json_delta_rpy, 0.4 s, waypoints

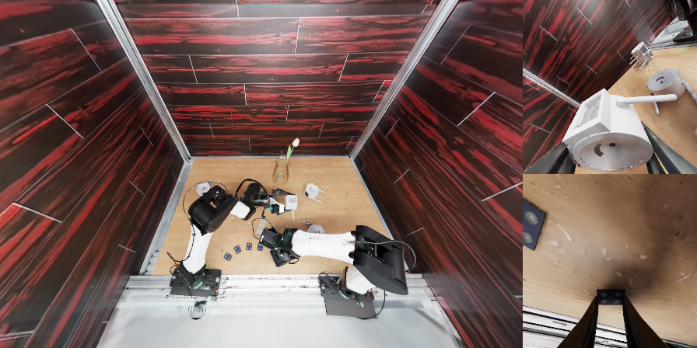R 96 -54 13, 0 0 -100, 47 -88 0, 32. L 312 -85 135, 0 -100 -1, -69 1 -73, 72. Camera -58 26 795, 63 4 -78, 5 -100 -1

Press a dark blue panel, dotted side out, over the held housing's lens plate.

{"right": {"position": {"x": 9.1, "y": -26.6, "z": 46.5}, "rotation": {"roll": -0.3, "pitch": -1.3, "yaw": -3.8}, "grip": 0.27}, "left": {"position": {"x": 0.0, "y": 0.0, "z": -0.1}, "grip": 0.33}}
